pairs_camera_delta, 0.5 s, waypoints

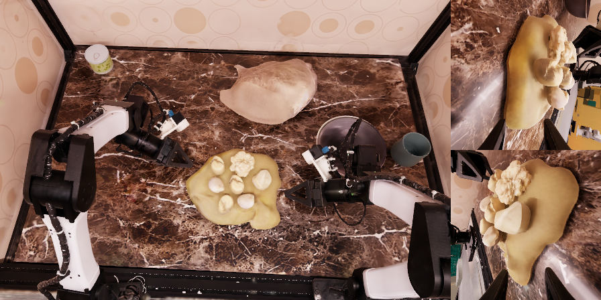R 175 109 836, -84 10 53, 53 -4 85, 41. L -110 36 871, 79 45 42, 48 -2 -88, 41. Camera 866, 0 -42 -91

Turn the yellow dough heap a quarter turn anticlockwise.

R: position x=-5 y=+9 z=+11 rotation rx=+1.6 ry=-6.0 rz=+7.3 grip=+1 | L: position x=+2 y=+7 z=+8 rotation rx=-9.7 ry=+4.8 rz=-5.1 grip=+1
